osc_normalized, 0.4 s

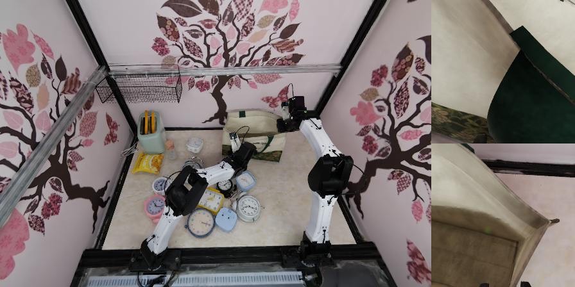R 549 -295 212, 58 0 -81, 5 -100 4, 23. L 484 -70 147, 92 -8 -39, 6 -94 33, 23. Camera -116 60 891, 64 -1 -77, -2 -100 -1

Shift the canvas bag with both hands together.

[0.002, -0.022, 0.002, -0.001, -0.006, -0.010, 1.00, 0.001, -0.001, 0.003, 0.001, -0.005, 0.002, 1.00]
